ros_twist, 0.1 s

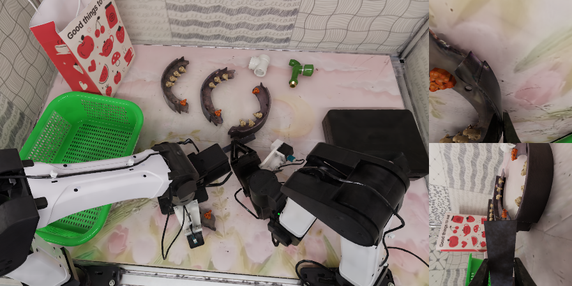R 312 -70 64, 92 33 -22, -12 -29 -95, 26. L 182 66 37, 9 8 -99, -34 94 5, 5. Camera -3 -23 711, 45 2 -89, 1 -100 -2

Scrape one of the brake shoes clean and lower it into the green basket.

right_twist: {linear: {x: 0.000, y: 0.043, z: -0.004}, angular: {x: -0.06, y: -0.01, z: 0.63}}
right_gripper: {position: 0.000}
left_twist: {linear: {x: 0.000, y: 0.000, z: 0.000}, angular: {x: 0.00, y: 0.00, z: 0.00}}
left_gripper: {position: 0.000}
